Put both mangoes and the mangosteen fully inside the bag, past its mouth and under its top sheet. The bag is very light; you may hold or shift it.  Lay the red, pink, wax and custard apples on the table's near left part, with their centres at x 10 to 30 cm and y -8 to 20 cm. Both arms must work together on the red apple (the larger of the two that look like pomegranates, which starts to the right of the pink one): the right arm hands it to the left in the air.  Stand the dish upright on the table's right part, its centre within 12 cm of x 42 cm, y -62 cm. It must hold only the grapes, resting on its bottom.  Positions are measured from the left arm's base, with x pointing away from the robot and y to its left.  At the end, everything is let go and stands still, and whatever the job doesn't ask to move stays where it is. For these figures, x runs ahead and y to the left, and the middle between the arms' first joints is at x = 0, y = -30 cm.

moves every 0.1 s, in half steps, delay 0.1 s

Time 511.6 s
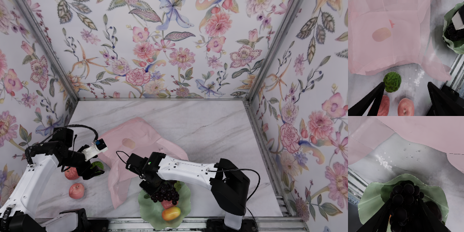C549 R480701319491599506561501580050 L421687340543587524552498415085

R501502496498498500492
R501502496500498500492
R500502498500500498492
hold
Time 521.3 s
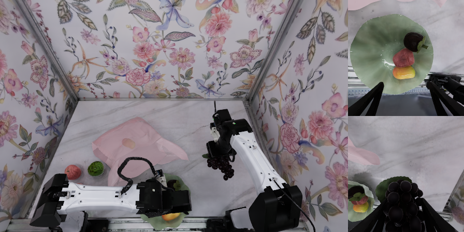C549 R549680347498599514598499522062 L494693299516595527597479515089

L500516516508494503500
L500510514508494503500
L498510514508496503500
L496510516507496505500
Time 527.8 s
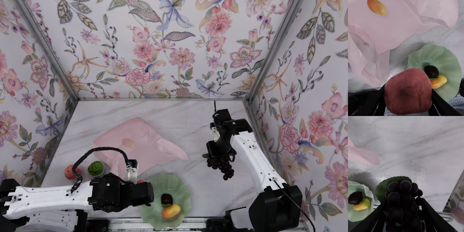C549 R549680347497599514598499522062 L463686311511588546599493489065

L425500506500522498500
L449492502499518494500
L455494502499522496500
L451504508498524498500
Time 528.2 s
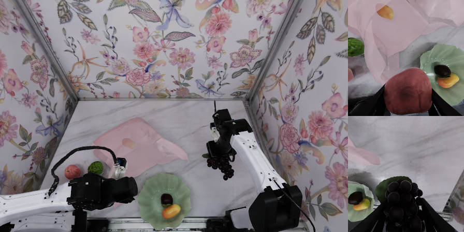C549 R549680347497599514598499522062 L452686314513587547598494483065

L432510511498526500500
L459498505501524494500
L467498508501528494500
L462506513501530496500
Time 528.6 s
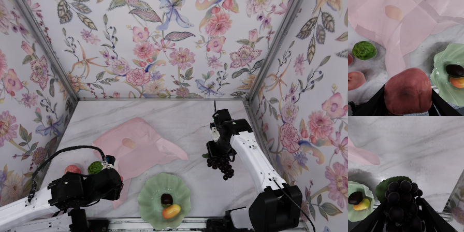C549 R549680347497599514598499522062 L440688317515587547597495478065

L445514523500528498500
L474502515503530494500
L488508515505538493500
L492522519507544493500
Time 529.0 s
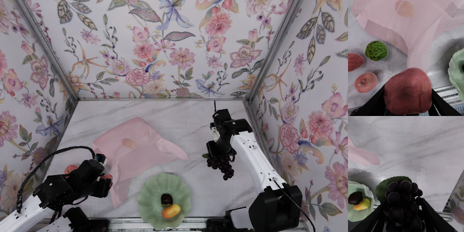C549 R549680347497599514598499522062 L428691320513589544597498475065

L472536529509540491500
L497514524511538489500
L511516526517544490500
L516524530522546489500
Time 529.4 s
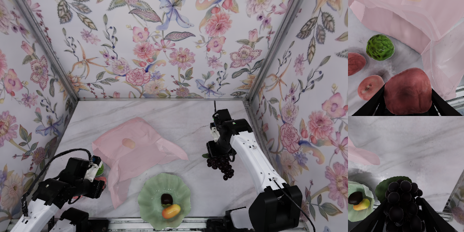C549 R549680347497599514598499522061 L419700321514591539595499468065

L500540530519538490500
L506522531521532491500
L518510535523532491500
L521508537523528491500
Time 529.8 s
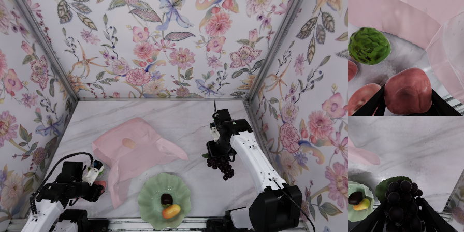C549 R549680347497599514598499522061 L416709322518591536590499457065

L518512533521522491500
L516508530519518490500
L516494532521514491500
L518490533519512490500
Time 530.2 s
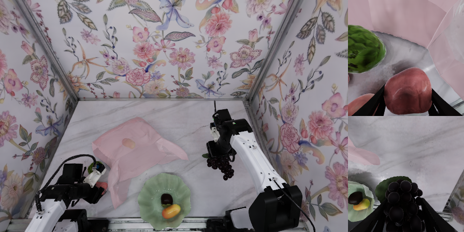C549 R549680347497599514598499522061 L416714323521591536587499450065

L518492531519508490500
L519496527517506490500
L519498525515506490500
L519496527515506490500
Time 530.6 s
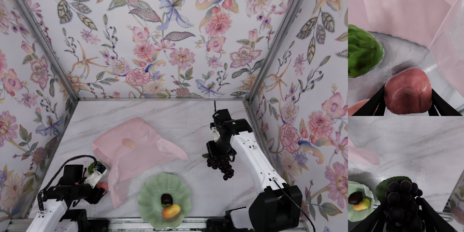C549 R549680347497599514598499522061 L416717323522590537586500449065

L519494527515506490500
L517492524515506490500
L516490520513506492500
L516490518511504491522
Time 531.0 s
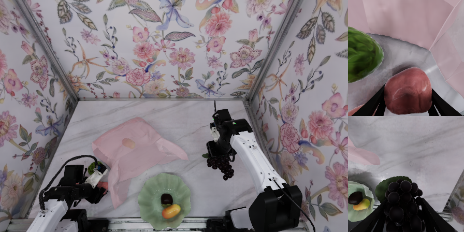C549 R549680347497599514598499522061 L416717324523589538586500448065

L514490516511504491522
L514488516511504491513
L514484518511504493500
L510484515511502495500
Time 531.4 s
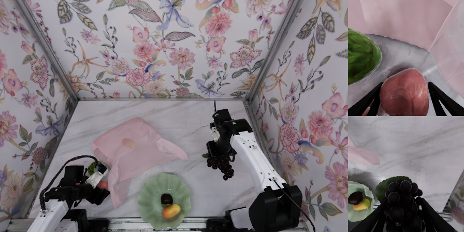C549 R549680347497599514598499522061 L417718325524589539585500448086

L507488511506502497500
L503492506
L501496504
L502496502
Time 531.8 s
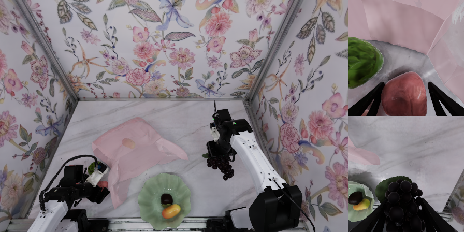C549 R549680347497599514598499522061 L418717326526587542585500447086

hold
hold
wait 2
L498496502
L498496502
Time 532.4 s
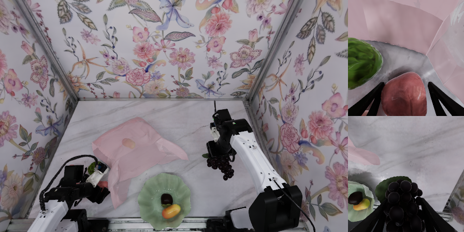C549 R549680347497599514598499522061 L418717326527587542585500447086

L498496502
hold
hold
hold
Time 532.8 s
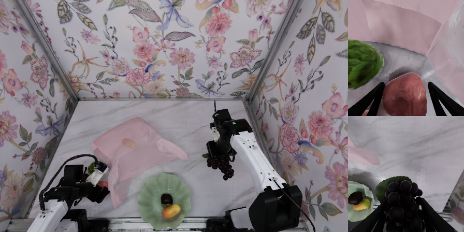C549 R549680347497599514598499522061 L418716327527587542585500447086

hold
L493478493
L489454491
L492410487500494500500
L499386480498494500500
L510374473496490499500
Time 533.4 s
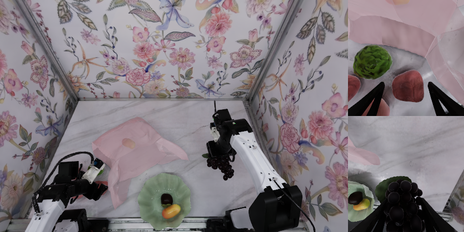C549 R549680347497599514598499522061 L416705327525586545586502449086

L516378468490482499500
L541392465488476500500
L554402471486468500500
L561444480486462502500
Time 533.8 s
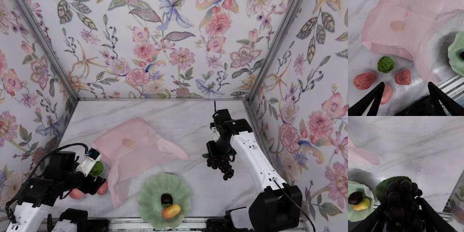C549 R549680347497599514598499522061 L424681325527584548586502449086

L549476494488452502500
L544496504493448505500
L523496511499454504500
L532492518506458501500
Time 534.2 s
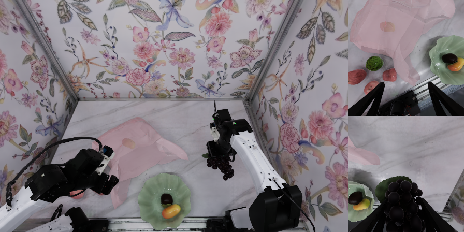C549 R549680347497599514598499522061 L438676321522588542589499455086

L544492518508462499500
L565494514508470501500
L550498517508474501500
L550496517510472499500
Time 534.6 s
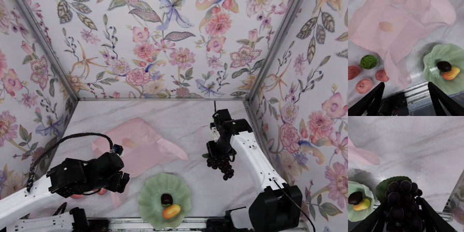C549 R549680347497599514598499522061 L447676321516589543594500466086

L557494515510474497500
L573486513510476497500
L555494513510480499500
L553496509510480499500
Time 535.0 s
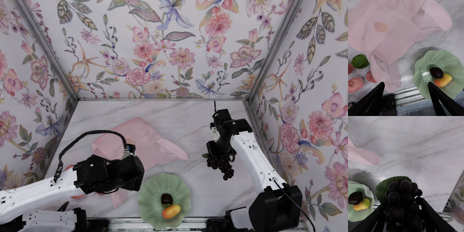C549 R549680347497599514598499522061 L459676322511589544597501474086

L554496503510478499500
L571492499508478501500
L548498500508482503500
L539500493507480505500
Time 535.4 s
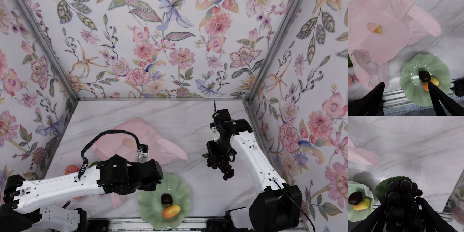C549 R549680347497599514598499522061 L473676321510588546598499481086

L539500483507478507500
L556498475507478507500
L537502483507482507500
L520504472507480509495
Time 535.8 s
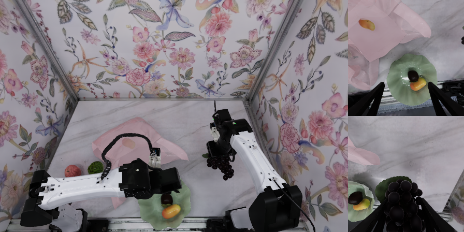C549 R549680347497599514598499522061 L485676316509588547599497488086

L511500459509478511495
L521498444509478511495
L508504457509482511500
L491520461508480513494
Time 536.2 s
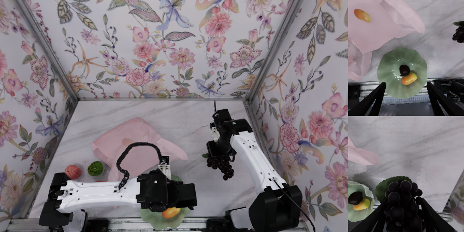C549 R549680347497599514598499522061 L494676307506588547600496494081

L481532457508476513495
L488540450510476513500
L486560464510478513500
L479568489511478511500
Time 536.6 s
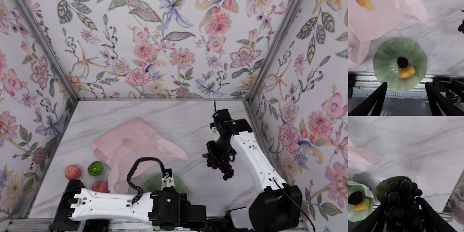C549 R549680347497599514598499522061 L496681298501588547600497503076

L475564509509480509500
L474562517509484511500
L480554516509488511500
L480548518509490511500
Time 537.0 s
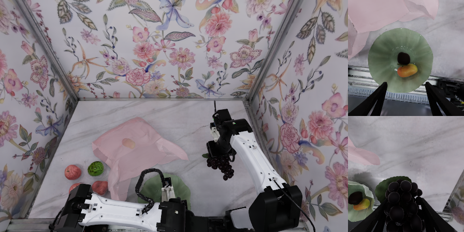C549 R549680347497599514598499522061 L496689295497588548599497511076

L478542517509492511500
L473536519508494513500
L473534519508496513500
L471532519508496513500
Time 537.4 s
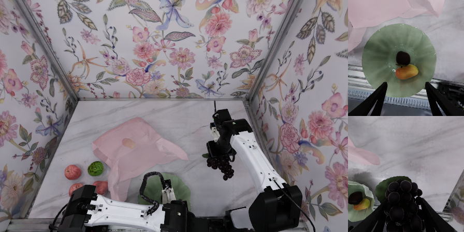C549 R549680347497599514598499522061 L497694295496588548599496515076

L471534519508496515500
L471532519508496515500
L471526519508498515500
L469522518508498515500
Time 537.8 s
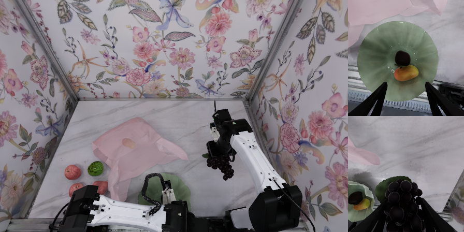C549 R549680347497599514598499522061 L497696296496588548599495516076

L470516516508498515500
L468514516508498517500
L468514516508500517500
L468514516508500517500
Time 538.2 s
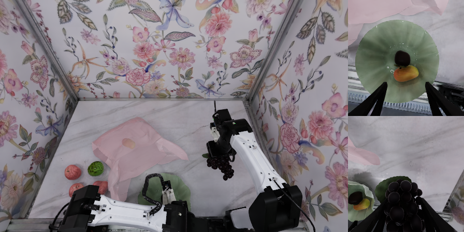C549 R549680347497599514598499522061 L497697296496588548598495517076

L470512514506500515500
L478506511504500513500
L485500506503500508500
L492498503
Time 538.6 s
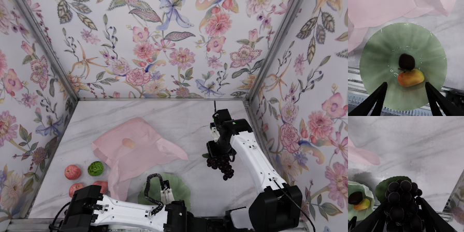C549 R549680347497599514598499522061 L494699298491586550598500518076

L496498501
hold
hold
hold
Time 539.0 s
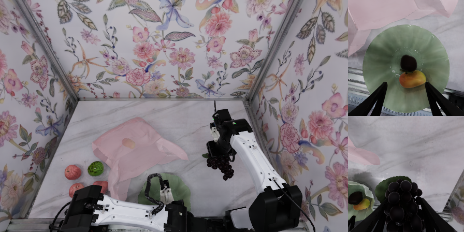C549 R549680347497599514598499522061 L493699298489585551598502518076

L503512506500494500500
L504524515500488500500
L504546529500480498500
L506556535499478496500
L508554531499480494500
L509548523499486492500
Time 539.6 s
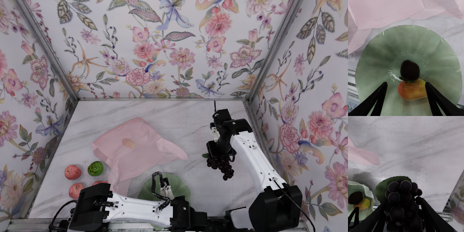C549 R549680347497599514598499522061 L492705303482585550596505526076

L510542515499492492500
L508536513499496492500
L509532511499498492500
L509524507499498492500
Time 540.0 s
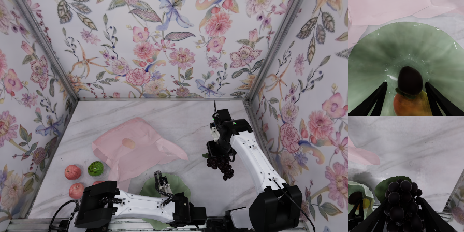C549 R549680347497599514598499522061 L492711306480585550595504530076

L509520505499500494500
L511518505499502494500
L507520507
L505522509
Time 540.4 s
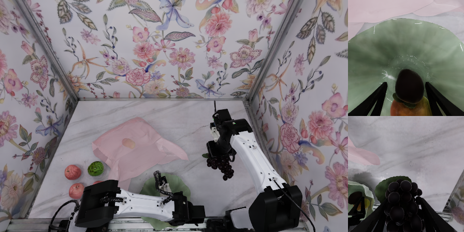C549 R549680347497599514598499522061 L491713307481585549595503531076

L507522509
L509518507
L510512503499502496495
L510508501498502498495
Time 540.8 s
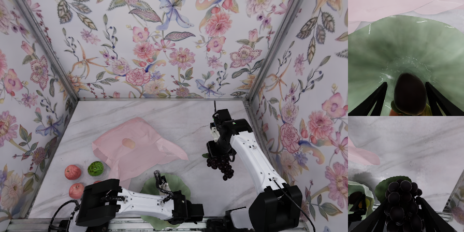C549 R549680347497599514598499522060 L491716308481585549595503532074

L508506501498502498490
L508506501498502498490
L508504499498502498490
L508504499498502498490
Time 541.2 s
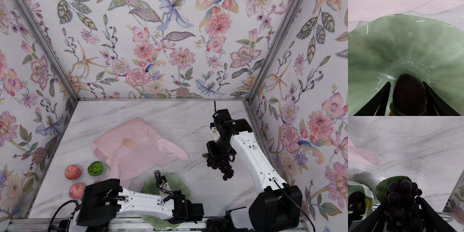C549 R549680347497599514598499522060 L491716309482585549595502531061

L506504499498502498490
L504502499500500498490
L502502498500500498490
L500502498500500500490
